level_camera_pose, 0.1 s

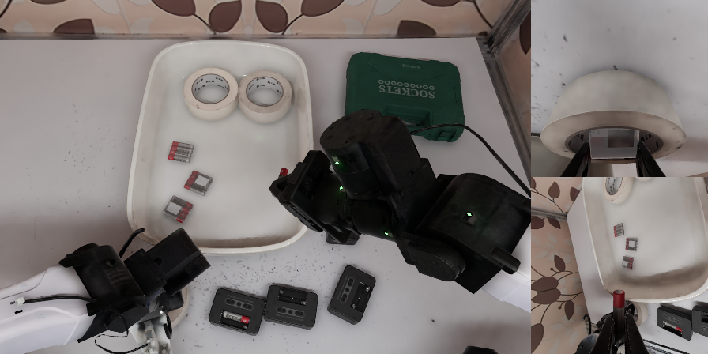R 41 492 243, -56 69 46, 67 70 -23, 8. L -153 687 160, -7 96 28, -96 2 -29, 41. Camera 729, 3 88 47, 100 -4 0
R510623311444569546567570477008 L462672290493596528404502471041

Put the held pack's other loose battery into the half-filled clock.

R510623311444569546568570476000 L461673290492596527404500470025
